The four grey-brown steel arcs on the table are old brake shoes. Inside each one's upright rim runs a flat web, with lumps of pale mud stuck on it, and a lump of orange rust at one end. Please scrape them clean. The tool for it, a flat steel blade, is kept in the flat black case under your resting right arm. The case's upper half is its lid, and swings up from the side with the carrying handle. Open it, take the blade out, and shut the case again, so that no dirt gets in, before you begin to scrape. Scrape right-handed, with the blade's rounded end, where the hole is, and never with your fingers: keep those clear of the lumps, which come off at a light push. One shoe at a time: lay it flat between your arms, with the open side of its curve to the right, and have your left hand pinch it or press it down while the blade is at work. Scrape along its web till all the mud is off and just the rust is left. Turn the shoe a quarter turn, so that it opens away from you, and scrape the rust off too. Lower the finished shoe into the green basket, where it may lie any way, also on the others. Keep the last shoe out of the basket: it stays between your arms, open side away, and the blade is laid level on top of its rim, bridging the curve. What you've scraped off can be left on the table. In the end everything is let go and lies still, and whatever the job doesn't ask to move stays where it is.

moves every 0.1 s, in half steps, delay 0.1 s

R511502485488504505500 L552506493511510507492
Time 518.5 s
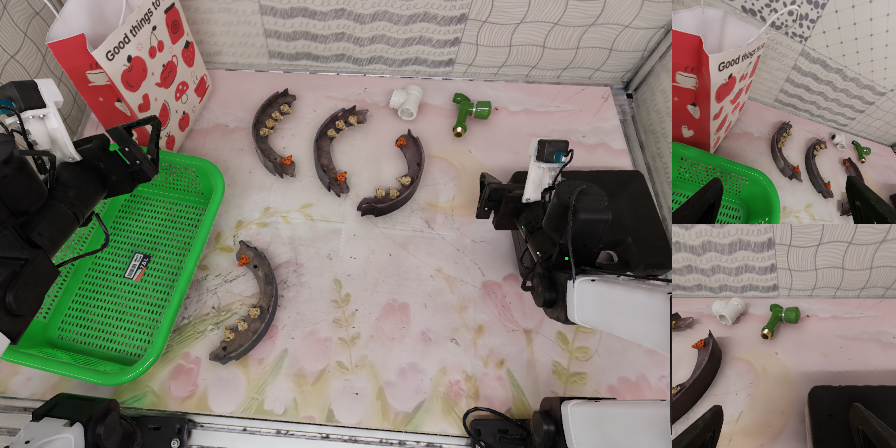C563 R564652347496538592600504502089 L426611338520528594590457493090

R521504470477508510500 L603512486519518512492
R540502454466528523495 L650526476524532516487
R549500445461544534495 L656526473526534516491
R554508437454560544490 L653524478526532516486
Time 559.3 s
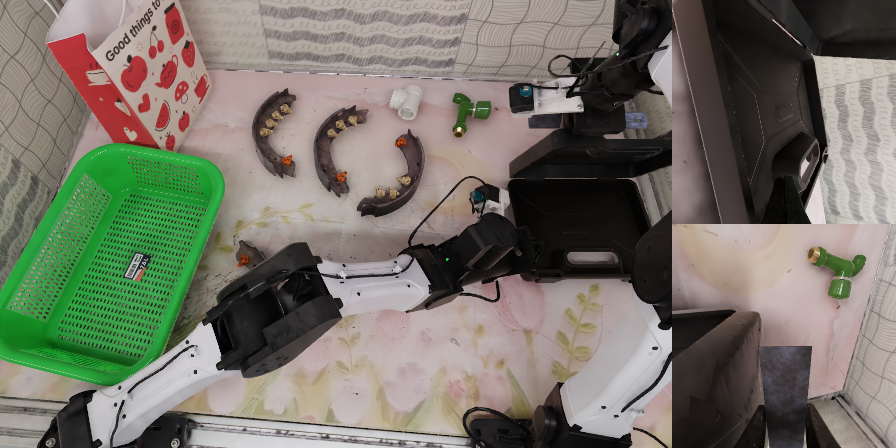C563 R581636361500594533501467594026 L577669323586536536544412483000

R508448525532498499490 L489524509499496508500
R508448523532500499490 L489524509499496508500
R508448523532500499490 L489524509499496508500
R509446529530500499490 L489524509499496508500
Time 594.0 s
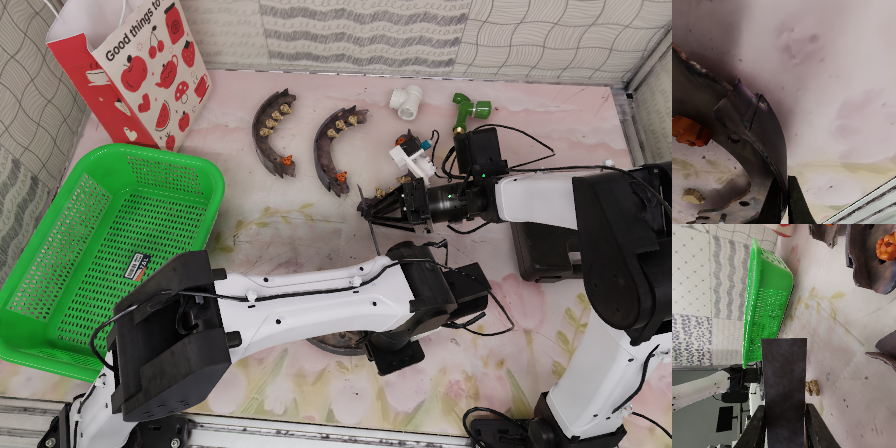C563 R505656330404528496526594523026 L507672282489599495535500407005

R496492500508500499490 L483510492497504508496
R498492502506500499490 L483510492497506508496
R498494502 L483510492497504508496
L483510492497504508496
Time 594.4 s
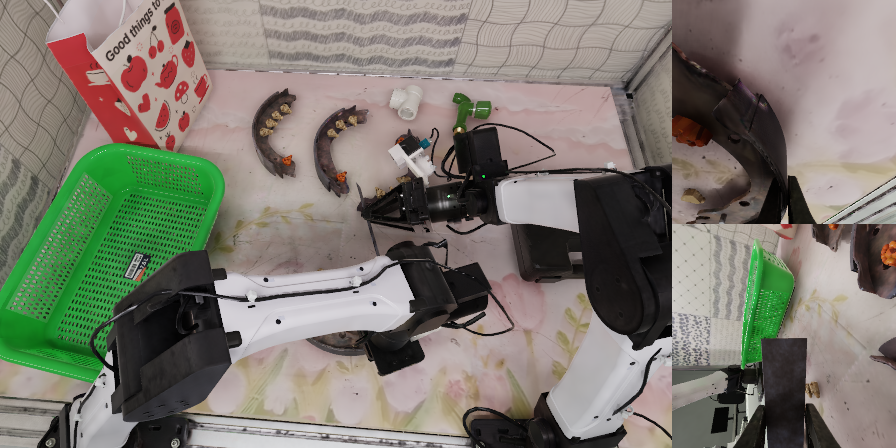C563 R505655330404528497526593525026 L507672282489599495535500407005

L483510492497504508496
L483510492497506508496
L483510492497506508496
R522486502492498499490 L483510492497504508496
R543468504486498495490 L483510492497504508496
R568460522481512488490 L483510492497504508496
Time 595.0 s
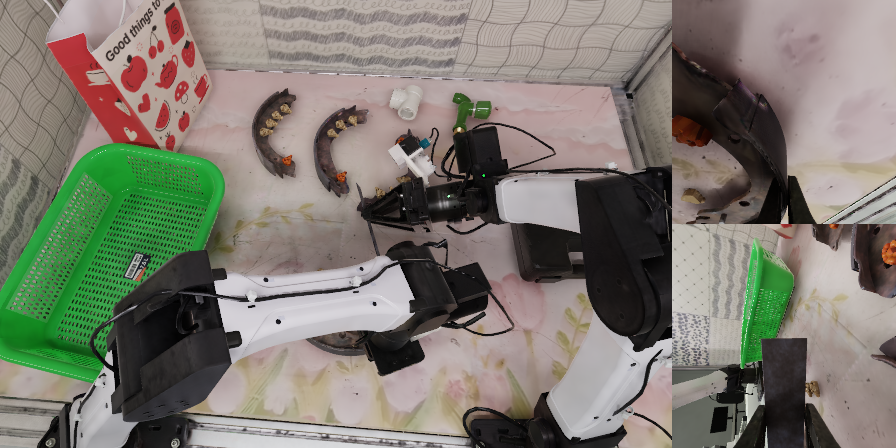C563 R505655330404529497527593525026 L507672282489599495535500407005

R585460532478526482490 L483510492497506508496
R609482510463548467490 L483510492497506508496
R624502492452566456490 L483510492497504508496
R636514471443576451490 L483510492497504508496
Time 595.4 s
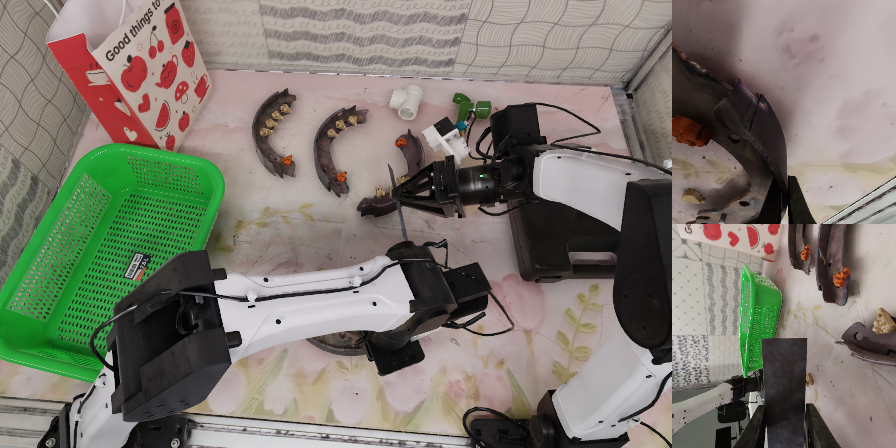C563 R518649335408539509540591512026 L507672282489599495535500407005

R643526459437582450490 L483510492497504508496
R645530456435582448490 L483510492497504508496
R648534452433584448490 L483510492497504508496
R650532448435584448490 L483510492497506508496
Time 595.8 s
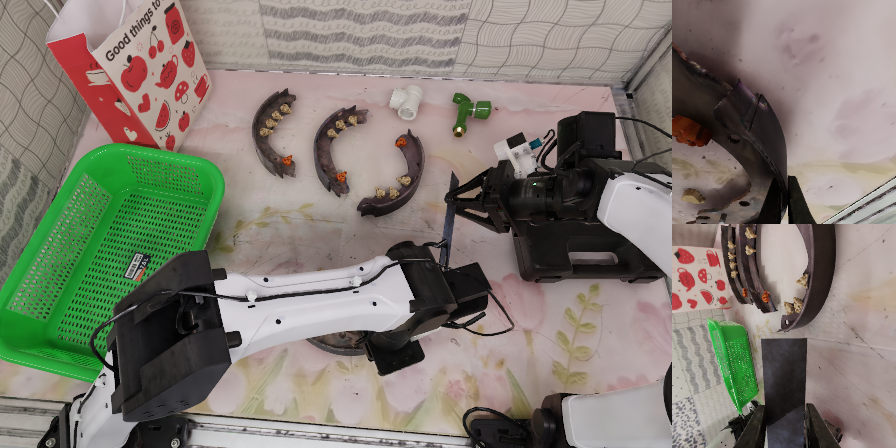C563 R540647331429563530557577473026 L507672282489599495535500407005

R651530444435586448490 L483510492497504508496
R651524442437586448490 L483510492497504508496
R654514446441588447490 L483510492497504508496
R656504449445588445490 L483510492497504508496
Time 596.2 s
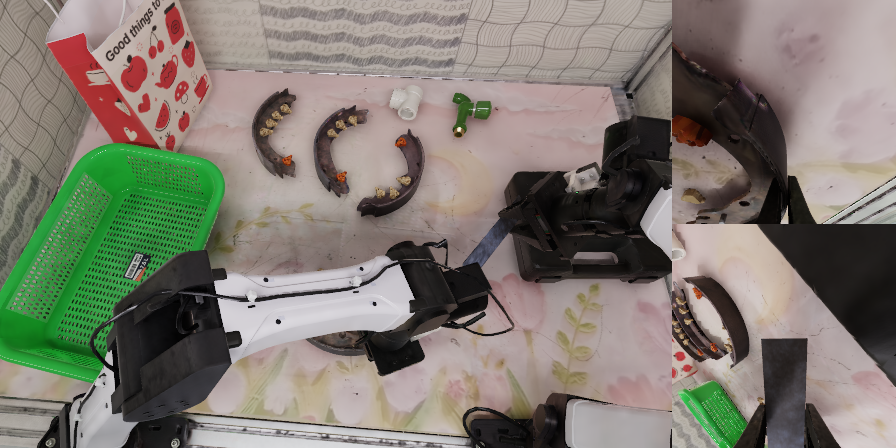C563 R561650324461586533553550431026 L507672282489599495535500407005

R656498447447588445490 L483510492497504508496
R654496448447584445490 L483510492497504508496
R652498448447584447490 L483510492497506508496
R639512459454572454490 L483510492497504508496
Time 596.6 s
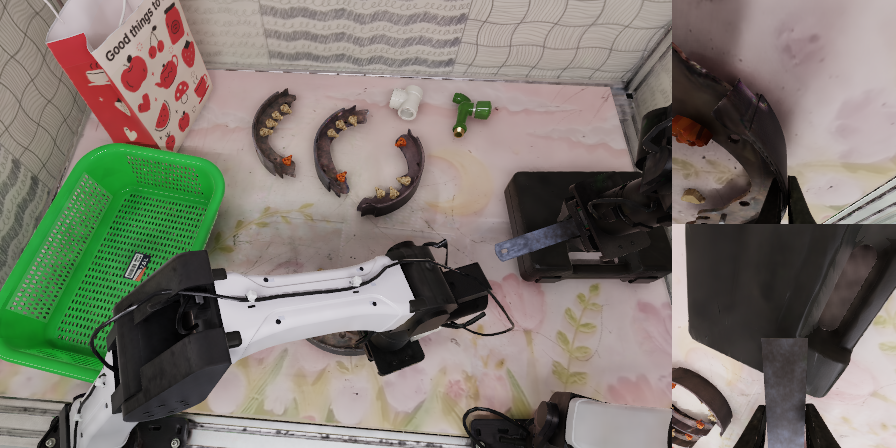C563 R579649320492597525532526409026 L507672282489599495535500407005

R628518468460560462490 L483510492497504508496
R601534481473538472490 L483510492497504508496
R581546490482522484490 L483510492497506508496
R556550493489510491490 L483510492497504508496
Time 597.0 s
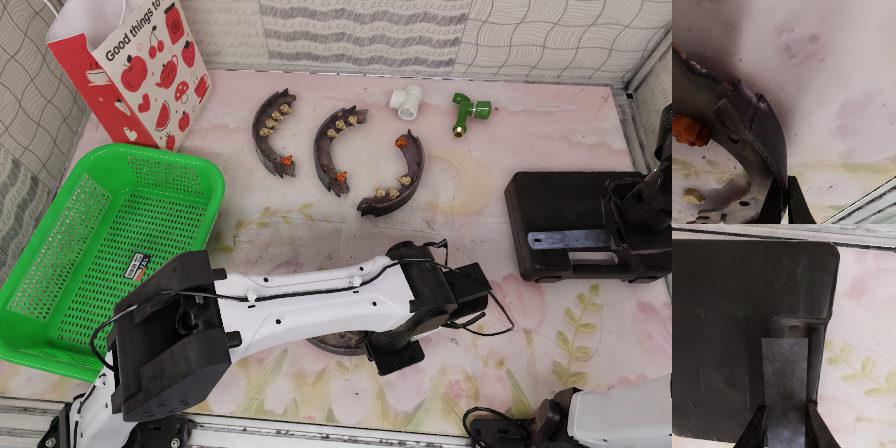C563 R598652318514599507504506400026 L507672282489599495535500407005

R539554492491506493490 L483510492497504508496
R523554484487504495490 L483510492497504508496
R514552479486502497490 L483510492497504508496
R514536481486502497490 L483510492497504508496
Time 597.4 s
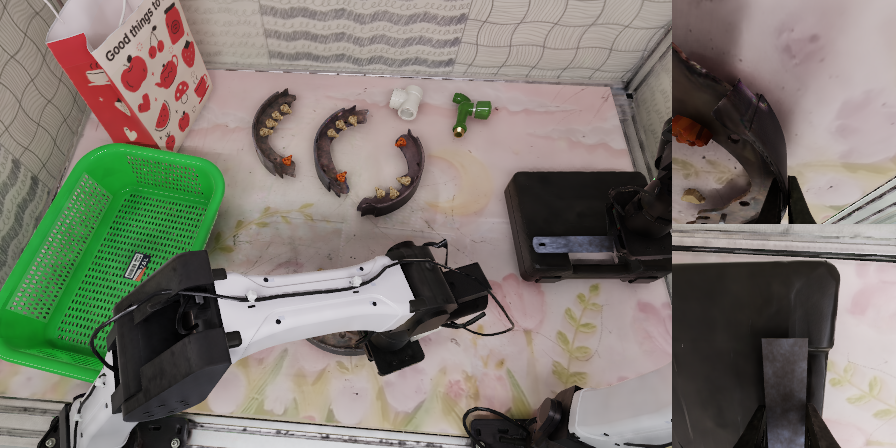C563 R602658318516599505501505400026 L507672282489599495535500407005

R514524483488502497490 L483510492497504508496
R517516486490502497490 L483510492497504508496
R515514485490502497490 L483510492497504508496
R514514483488502497490 L483510492497504508496
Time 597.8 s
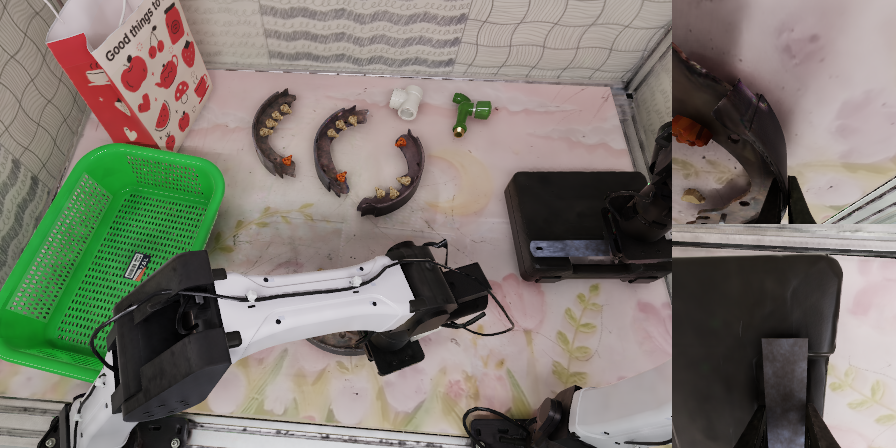C563 R602661318515599505500505400026 L507672282489599495535500407005

R512514483488502497490 L483510492497504508496
R510512483488500497490 L483510492497504508496
R507506485492500497490 L483510492497506508496
R505502487494500497490 L483510492497504508496
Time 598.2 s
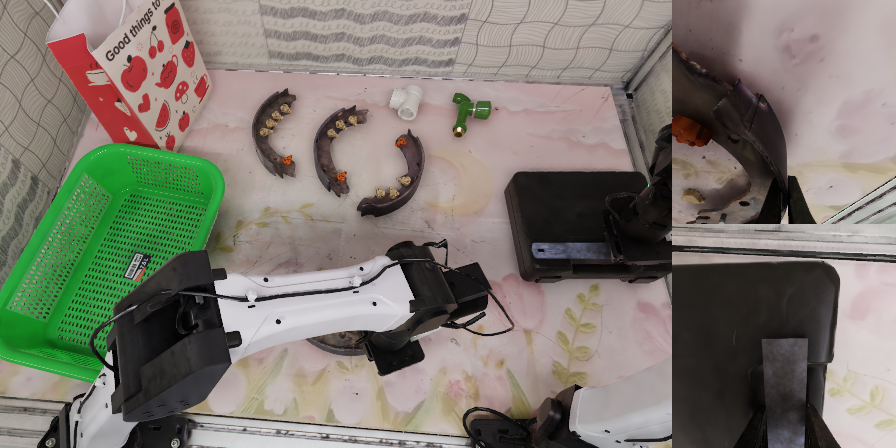C563 R603662317516599503500503400026 L507672282489599495535500407005

R505502487494500499490 L483510492497504508496
R505502489494500499490 L483510492497504508496
R505502489494500499490 L483510492497504508496
R503502490494500499490 L483510492497504508496
R503502490494500499490 L483510492497504508496
R503502492 L483510492497504508496
R503502492 L483510492497504508496
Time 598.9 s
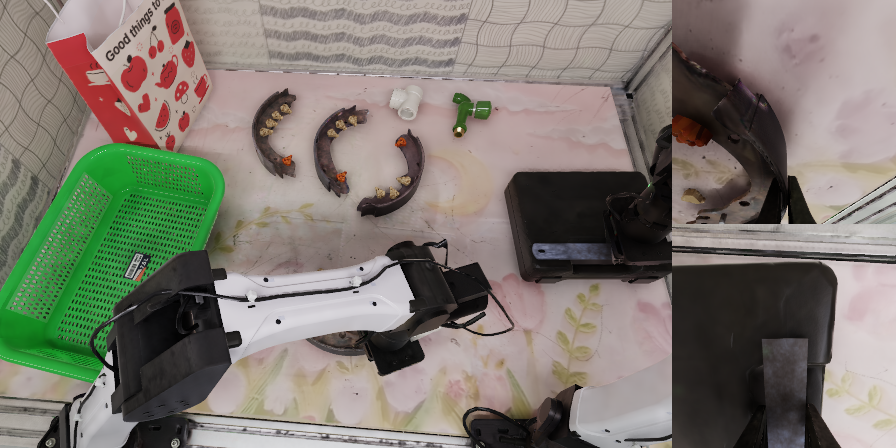C563 R603662317516599502499502400026 L507672282489599495535500407005

R501502494 L483510492497504508496
R501502494 L483510492497504508496
R502502496 L483510492497504508496
R502502496 L483510492497504508496
R497502494498498500514 L483510492497504508496
R493502495498496502508 L483510492497504508496
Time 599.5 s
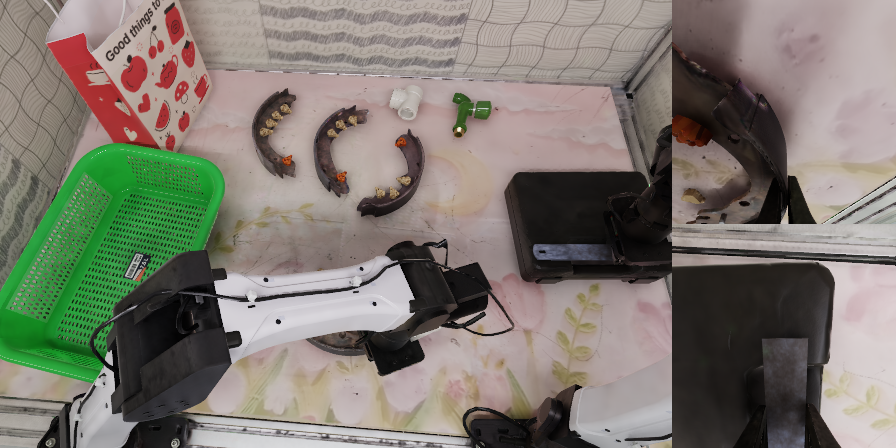C563 R603662317516599501499501400026 L507672282489599495535500407005

R489506495497496514507 L483510492497504508496
R477510508505498530500 L483510492497504508496
R475512512508500539500 L483510492497504508496
R474508523512502543500 L483510492497504508496
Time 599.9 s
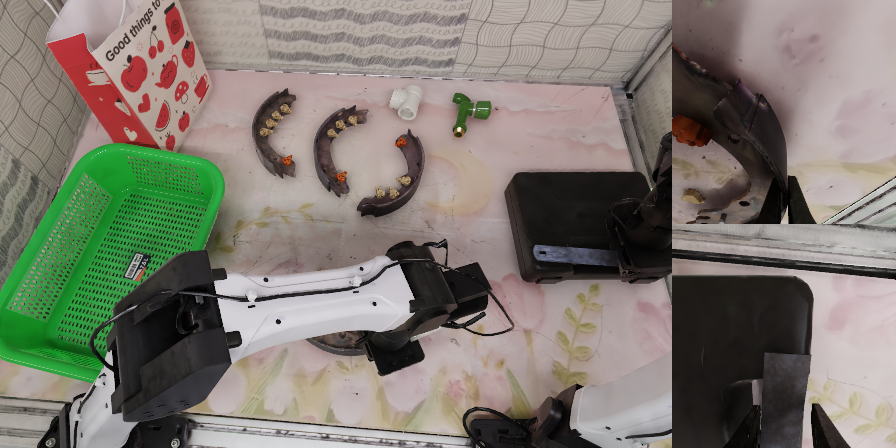C563 R605663313517598494501494400035 L507672282489599495535500407005

R477500530517502533500 L483510492497504508496
R481494534518504522500 L483510492497504508496
R477490536520504516500 L483510492497504508496
R477488536519504514500 L483510492497504508496
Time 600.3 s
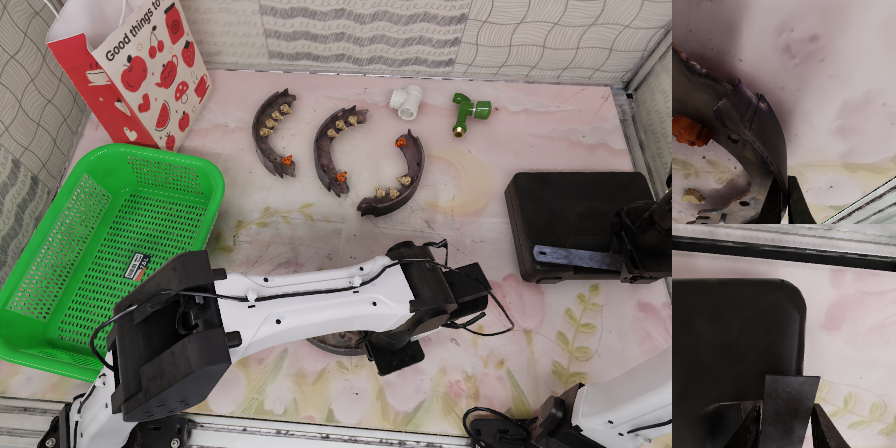C563 R606666311506599491501491400035 L507672282489599495535500407005

R477490538519504514500 L483510492497504508496
R477490538519504514500 L483510492497504508496
R477490538519504514465 L483510492497504508496
R479490538519504514465 L483510492497504508496
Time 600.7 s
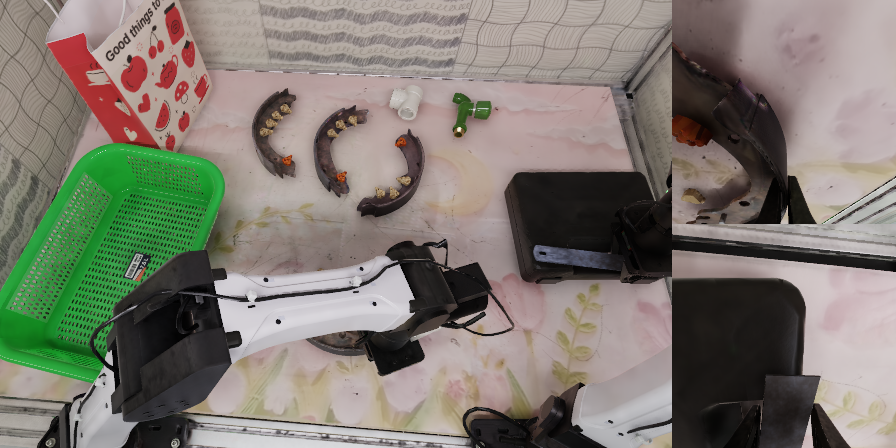C563 R606666311506599491501491400035 L507672282489599496535500407005

R481490536519502512475 L483510492497504508496
R483492532517502510475 L483510492497504508496
R486494525515502507475 L483510492497504508496
R492494521513502505490 L483510492497504508496
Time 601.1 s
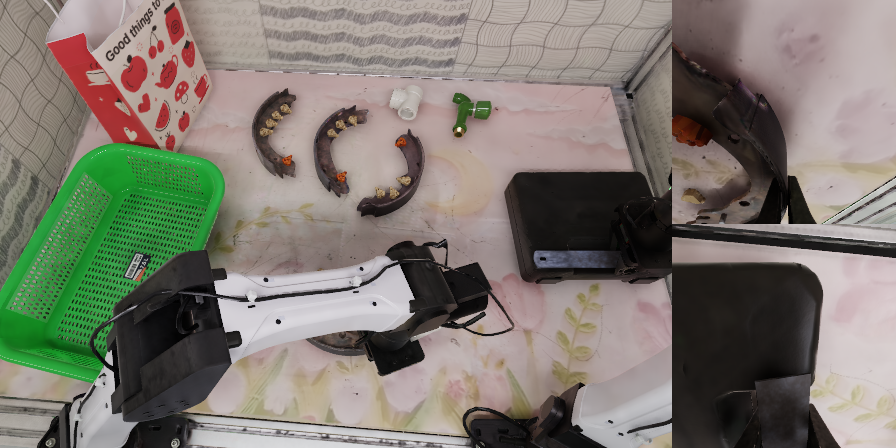C563 R604665313502600494501494400026 L507672282489599496535500407005

R494494519510502503490 L483510492497504508496
R491494511509500505490 L483510492497504508496
R488494505505500506490 L483510492497506508496
R486472503503496508490 L483510492497504508496
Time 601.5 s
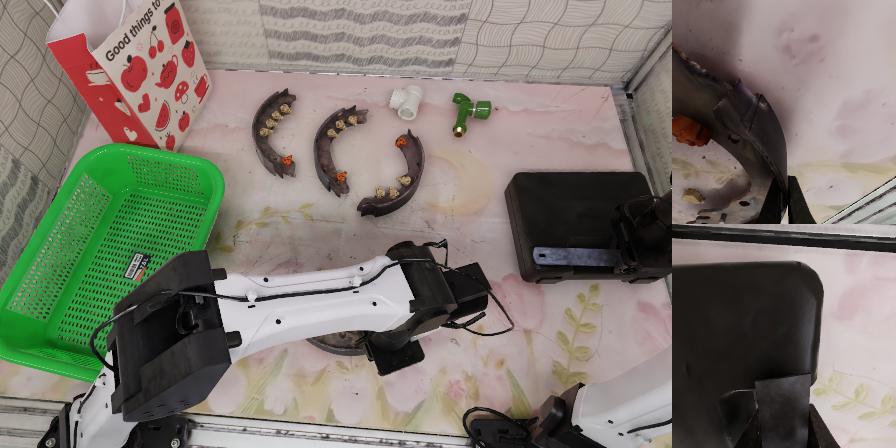C563 R604665314501600496499496400026 L507672282489599496535500407005

R484450501503494508490 L483510492497504508496
R463434511513478515490 L483510492497504508496
R441430516522464518490 L483510492497504508496
R398444524537440531490 L483510492497504508496
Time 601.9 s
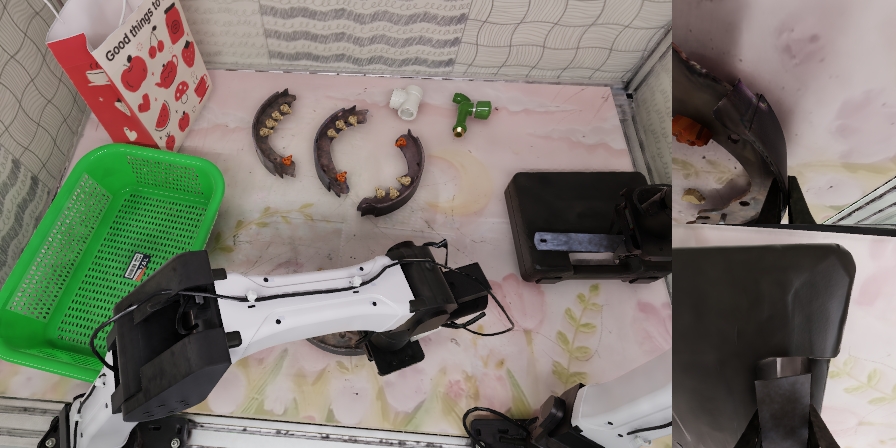C563 R601659318495600505502505400026 L507672282489599496535500407005

R367458535548424538490 L483510492497504508496
R348474532552414543490 L483510492497504508496
R342484527554412545490 L483510492497504508496
R346484528556414545490 L483510492497504508496
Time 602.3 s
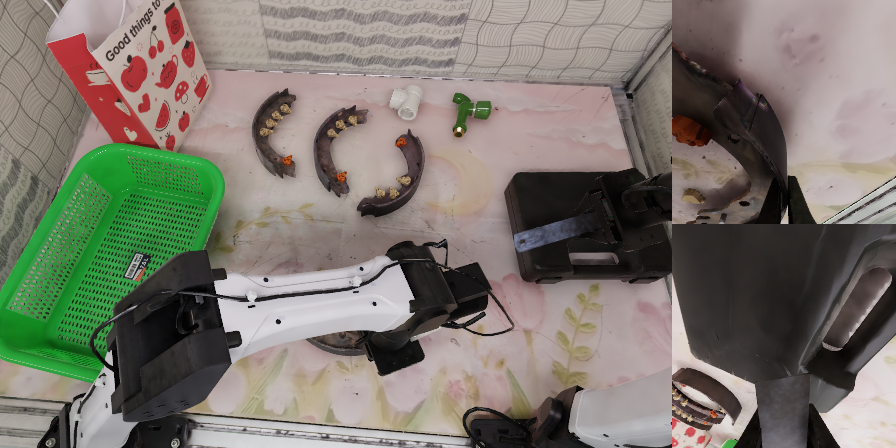C563 R583652324472593522532531410026 L507672282489599496535500407005

R348478530560414545490 L483510492497504508496
R348474530564416544490 L483510492497504508496
R350474528565416546490 L483510492497504508496
R350480524563416546490 L483510492497504508496
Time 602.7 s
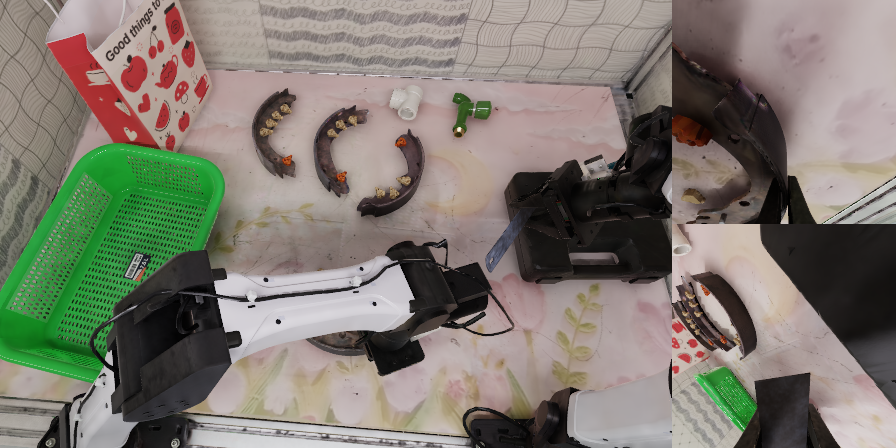C563 R559649329441576528553562442026 L507672282489599496535500407005

R353486522559416549490 L483510492497504508496
R355488516557418549490 L483510492497504508496
R359482515559420551490 L483510492497506508496
R363476519559422551490 L483510492497504508496
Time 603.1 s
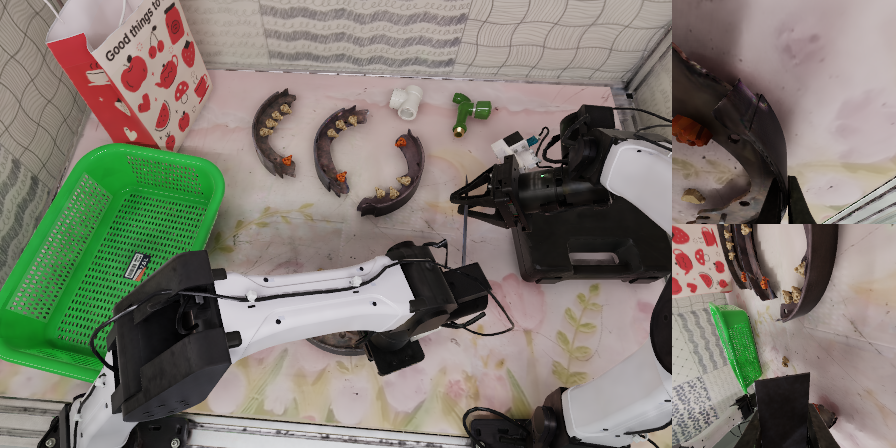C563 R536648332417554513551584483026 L507672282489599496535500407005

R365476519559424551490 L483510492497504508496
R384490511546438542490 L483510492497504508496
R401504499535450535490 L483510492497504508496
R440520481518470522490 L483510492497504508496
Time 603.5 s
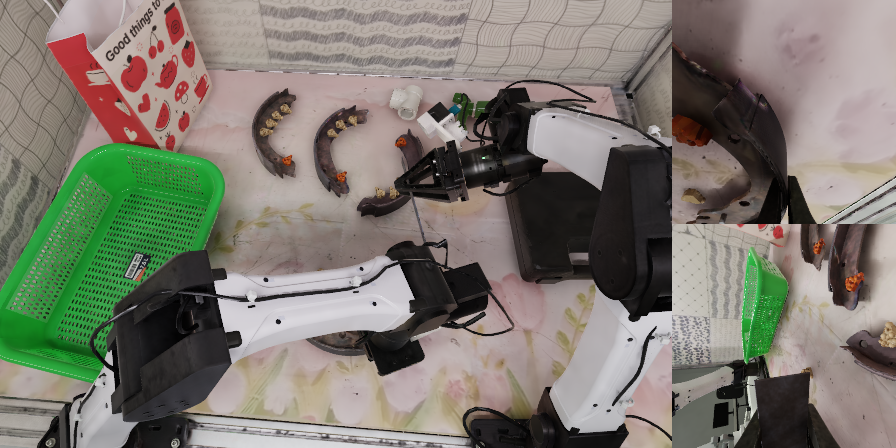C563 R515647338406534491531592525026 L507672282489599496535500407005

R468534475509486511490 L483510492497504508496
R488540453496494504490 L483510492497504508496
R494544440490498501490 L483510492497504508496
R494524454492498501490 L483510492497504508496
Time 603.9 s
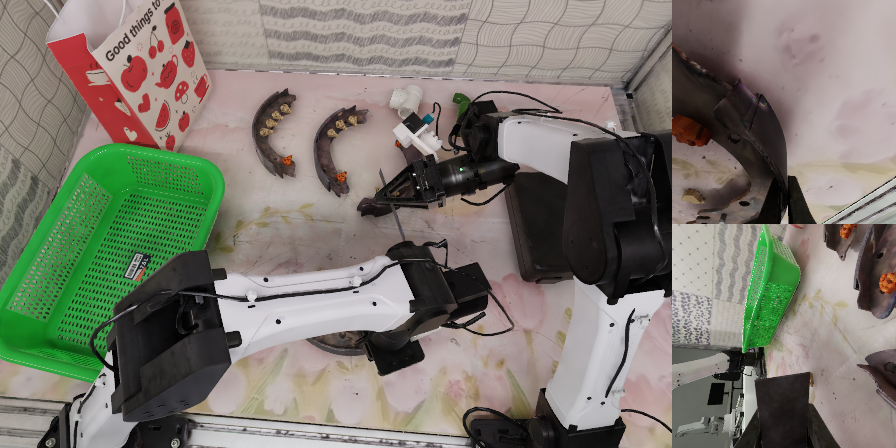C563 R509651335406529485523592533026 L507672282489599496535500407005

R494502474 L483510492497504508496
R495488492 L483510492497504508496
R497486492 L483510492497504508496
R499488490 L483510492497504508496
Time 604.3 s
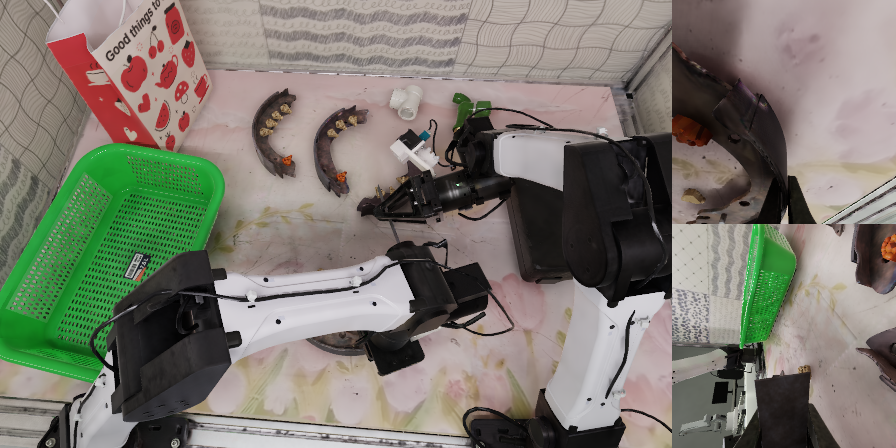C563 R509656331406529483523592530026 L507672282489599496535500407005

R499490488 L483510492497504508496
R499492488 L483510492497504508496
R499496490 L483510492497504508496
R499498492 L483510492497506508496
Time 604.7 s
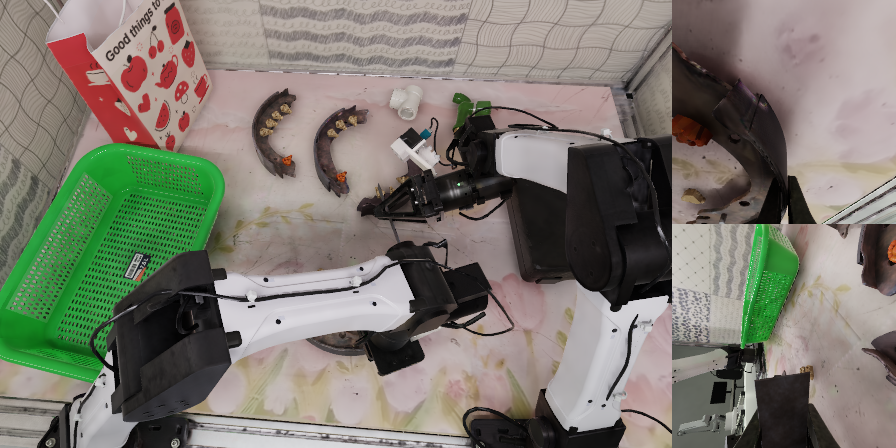C563 R509655330406529484523592531026 L507672282489599496535500407005

R499500494 L483510492497504508496
R500500496 L483510492497504508496
L483510492497504508496
L483510492497504508496
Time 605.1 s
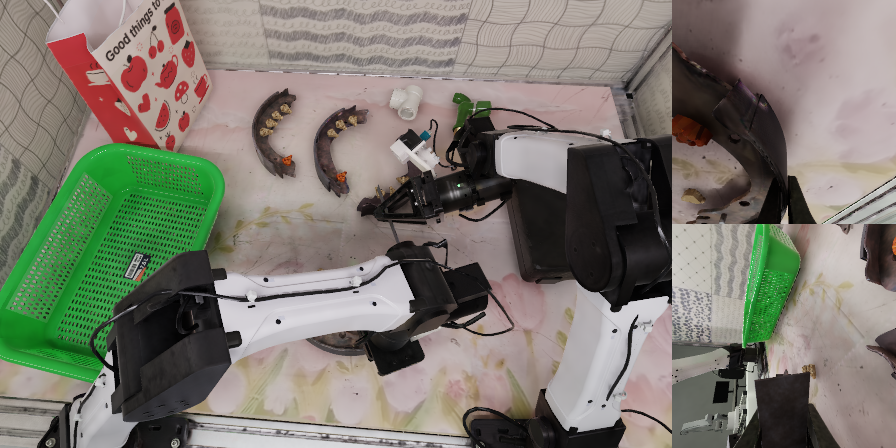C563 R509654330406528483523593530026 L507672282489599496535500407005

L483510492497504508496
L483510492497504508496
L483510492497504508496
R481502510 L483510492497504508496
R460502520502502502490 L483510492497504508496
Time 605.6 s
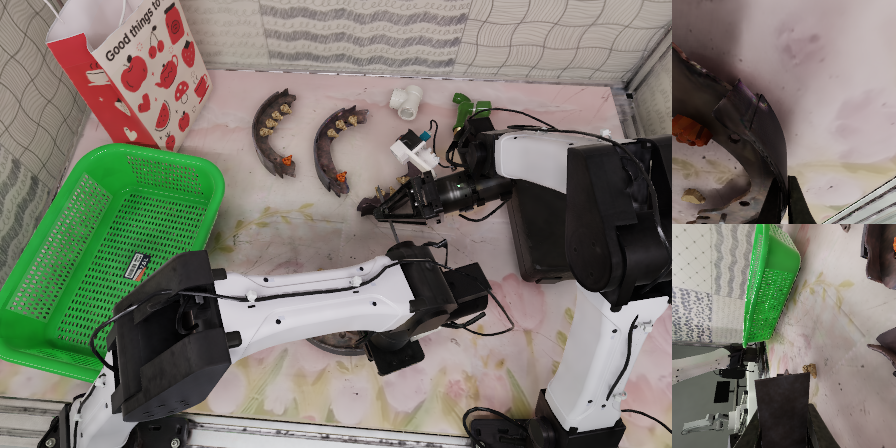C563 R509654330406528483523593529026 L507672282489599496535500407005

R465508517504500502490 L483510492497504508496
R479512512506500501490 L483510492497504508496
R499528508506502501490 L483510492497504508496
R504548502 L483510492497504508496
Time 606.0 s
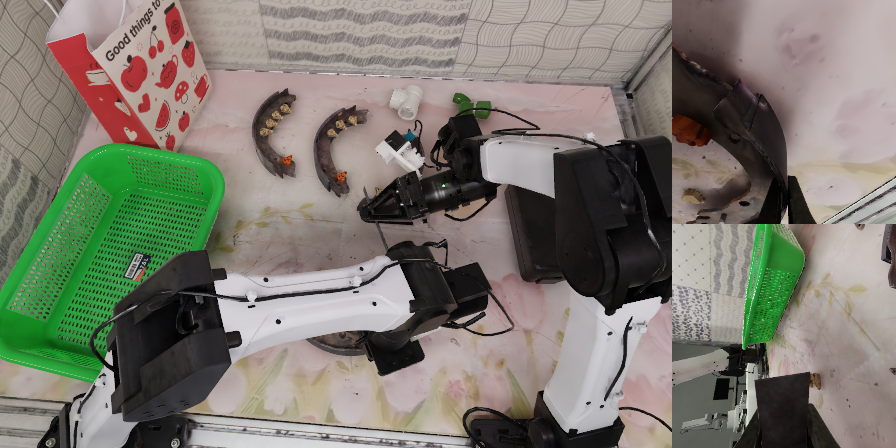C563 R503655330406528481521593531026 L507672282489599496535500407005

R508552497 L483510492497504508496
R506550499498502500490 L483510492497504508496
R505540508498504500490 L483510492497504508496
R501534514 L483510492497504508496
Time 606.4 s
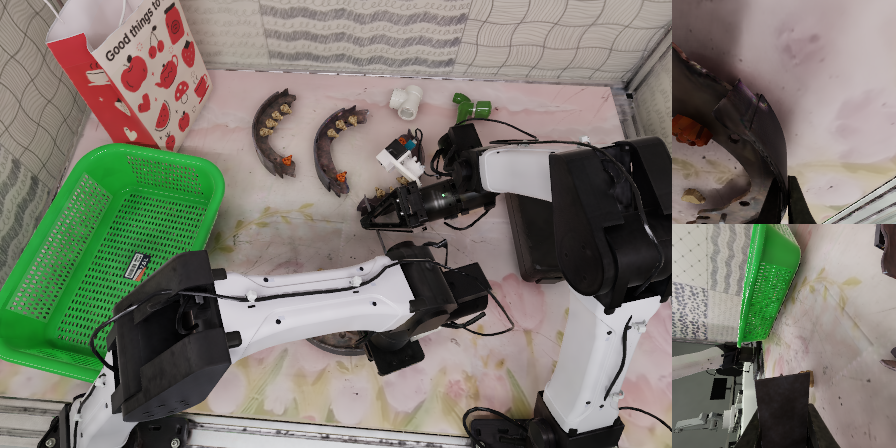C563 R504659328406528482521592532026 L507672282489599496535500407005

R493530511500508500490 L483510492497504508496
R485528507500512500490 L483510492497504508496
R478526504498512500490 L483510492497504508496
R467506511502512500490 L483510492497504508496
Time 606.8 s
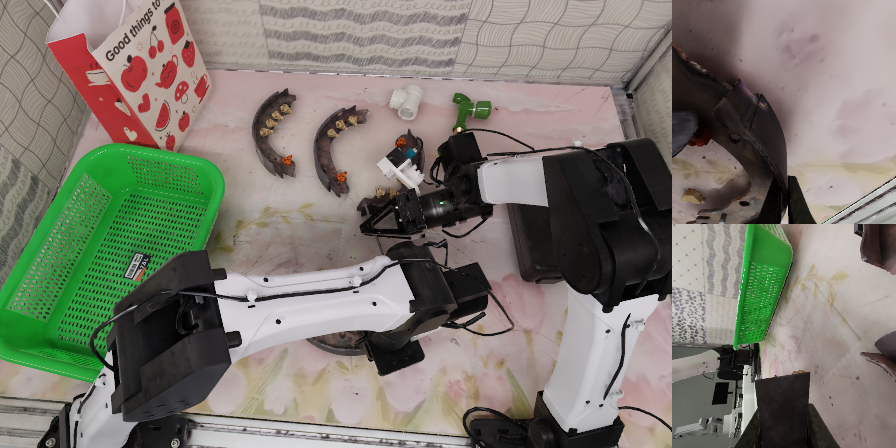C563 R503663326405527483522593528026 L507672282489599496535500407005

R462492528508510499490 L483510492497504508496
R465490535508510499490 L483510492497504508496
R474484545506514497490 L483510492497504508496
R484476546504518496490 L483510492497504508496
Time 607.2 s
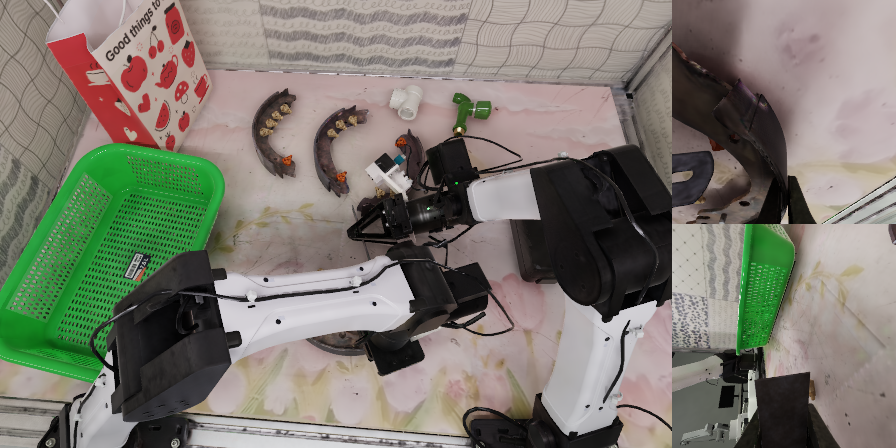C563 R498663326405526484521594526026 L507672282489599496535500407005

R494464543508520495490 L483510492497504508496
R498454540512520497490 L483510492497504508496
R499468534512516497490 L483510492497504508496
R501486530510512497490 L483510492497504508496
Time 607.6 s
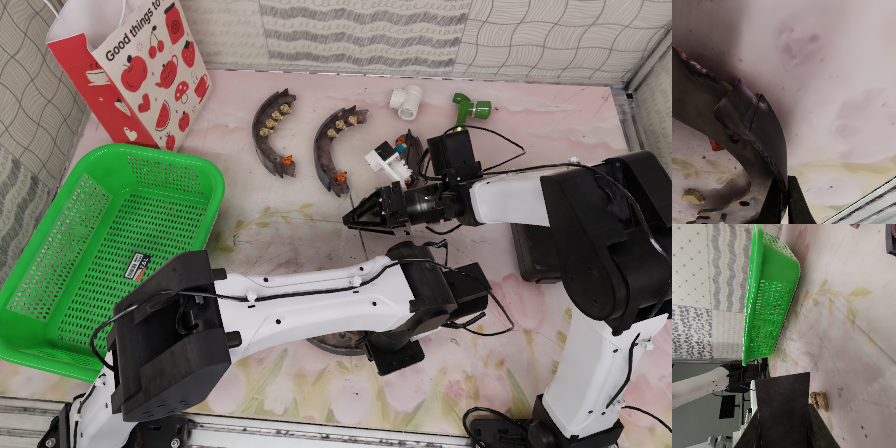C563 R497657329404526490523594524026 L507672282489599496535500407005

R500502524508510495490 L483510492497504508496
R502508522506508495490 L483510492497504508496
R502508522508508495490 L483510492497506508496
R502506522508508495490 L483510492497504508496
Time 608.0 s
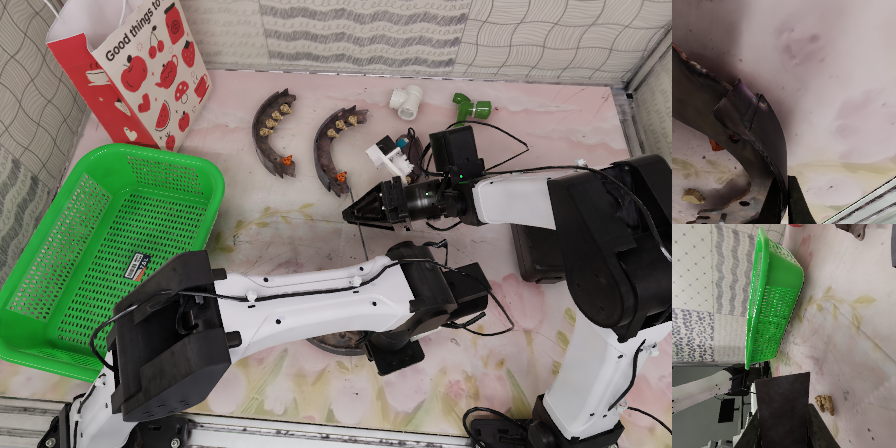C563 R497655330404526492523594524026 L507672282489599496535500407005

R500506520508506495490 L483510492497504508496
R501504514506504497490 L483510492497504508496
R501502510 L483510492497504508496
R501502506 L483510492497504508496
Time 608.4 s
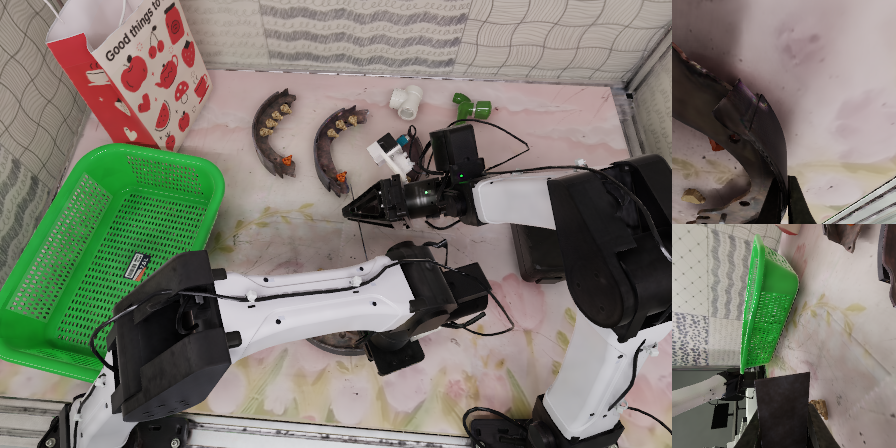C563 R497656331404528495526593526026 L507672282489599496535500407005

R500502504 L483510492497504508496
L483510492497504508496
L483510492497506508496
L483510492497504508496
R518492516496498498490 L479508490497504510496
R537482533490498499490 L477508490495504511496
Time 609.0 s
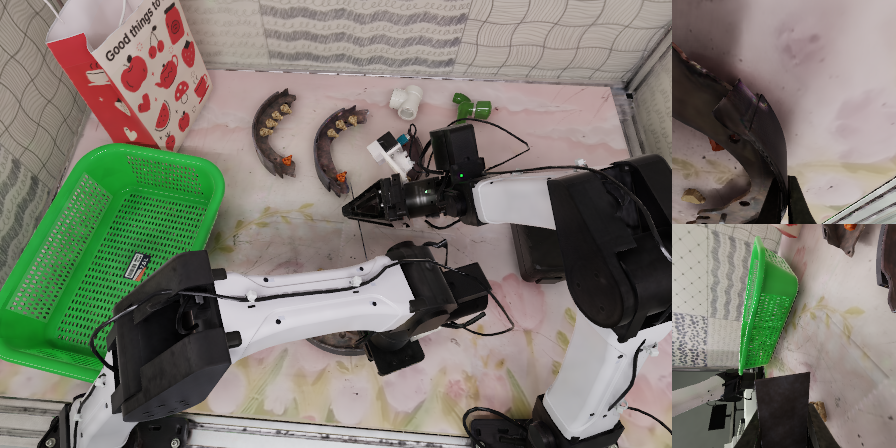C563 R497656332404528495526593527026 L507672282489599496535500407005

R563472550492510497490 L469490487493504515496
R581474549492522497490 L462472485494504517496
R599484525489536495490 L458438484494502519496
R608480512491546493490 L456404482492498521496
